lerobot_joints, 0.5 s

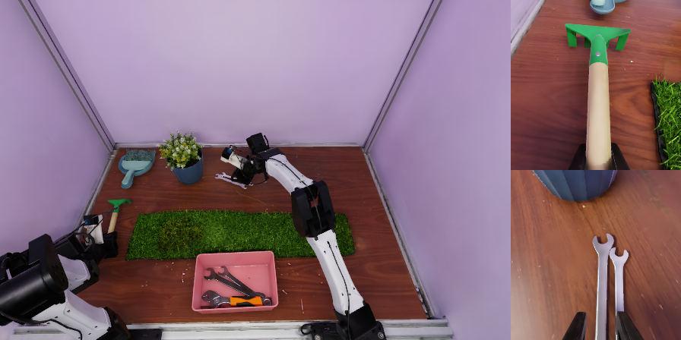R joints 23 151 133 -39 -28 -34, 545 12 48, 25 60 -76, 92 -40 -1, 23. L joints 35 96 18 40 28 15, 317 429 24, 84 1 -54, 6 -100 7, 16. Camera -108 -41 859, 64 -3 -76, -3 -100 1
{"right_j1.pos": 22.6, "right_j2.pos": 150.9, "right_j3.pos": 133.4, "right_j4.pos": -39.1, "right_j5.pos": -27.5, "right_j6.pos": -34.5, "right_grip.pos": 24, "left_j1.pos": 34.9, "left_j2.pos": 96.2, "left_j3.pos": 17.8, "left_j4.pos": 40.4, "left_j5.pos": 28.1, "left_j6.pos": 15.2, "left_grip.pos": 17}

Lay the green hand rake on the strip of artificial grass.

{"right_j1.pos": 22.6, "right_j2.pos": 150.9, "right_j3.pos": 132.9, "right_j4.pos": -38.9, "right_j5.pos": -27.6, "right_j6.pos": -34.5, "right_grip.pos": 24, "left_j1.pos": 35.0, "left_j2.pos": 97.3, "left_j3.pos": 16.4, "left_j4.pos": 41.5, "left_j5.pos": 30.1, "left_j6.pos": 15.7, "left_grip.pos": 0}
